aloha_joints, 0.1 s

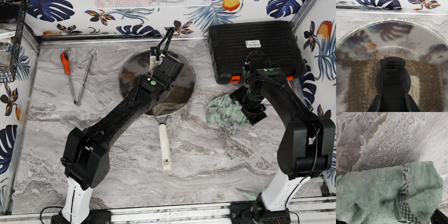R joints 2 111 84 -64 0 63, 358 -293 67, -1 0 -100, -88 -48 1, 92. L joints -39 124 110 -42 -27 -34, 474 25 153, 67 5 -74, 7 -100 -1, 31. Camera 13 16 917, 39 -3 -92, -5 -100 1
[-0.674, 2.158, 1.915, -0.730, -0.467, -0.588, 0.34, 0.039, 1.929, 1.467, -1.109, 0.002, 1.104, 0.99]

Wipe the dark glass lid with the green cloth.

[-0.674, 2.167, 1.923, -0.745, -0.463, -0.587, 0.00, 0.036, 1.939, 1.472, -1.109, -0.003, 1.100, 1.00]
